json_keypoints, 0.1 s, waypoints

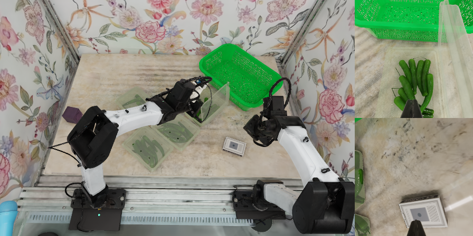R 250 -282 110, 38 12 -92, -59 -73 -34, 1. L 368 -73 153, 58 -56 -59, -70 -72 -1, 1. Camera -148 13 885, 51 0 -86, 1 -100 1
{"right": {"points": [204.1, -296.3, 220.4, 255.8, -274.6, 113.8, 243.5, -289.7, 106.7]}, "left": {"points": [298.2, -6.4, 223.7, 360.6, -80.9, 152.6, 375.3, -65.7, 152.8]}}

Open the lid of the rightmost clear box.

{"right": {"points": [188.2, -317.1, 235.8, 236.8, -291.2, 128.6, 224.6, -307.8, 121.3]}, "left": {"points": [283.1, -21.4, 228.0, 346.1, -94.4, 155.7, 360.9, -78.3, 155.8]}}
